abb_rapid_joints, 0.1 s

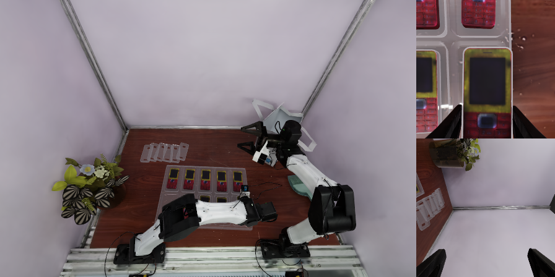R joints 3 87 62 27 -81 -86, 350 -120 342, 11 99 -1, 2 1 100, 94. L joints -79 125 98 -51 -23 -72, 147 -142 59, 42 -12 -90, -11 -99 9, 55. Camera -127 56 903, 65 -5 -76, -4 -100 3
T_ROB_R: MoveAbsJ [3.3,87.3,62.5,27.4,-80.9,-86.5], vmax, fine, tool0;
T_ROB_R: g_MoveTo 93.8;
T_ROB_L: MoveAbsJ [-79.1,125.2,98.4,-50.5,-23.3,-72.3], vmax, fine, tool0;
T_ROB_L: g_MoveTo 55.2;

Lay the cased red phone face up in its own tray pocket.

T_ROB_R: g_MoveTo 93.7;
T_ROB_L: MoveAbsJ [-79.4,127.0,99.0,-51.4,-26.9,-73.0], vmax, fine, tool0;
T_ROB_L: g_MoveTo 15.1;
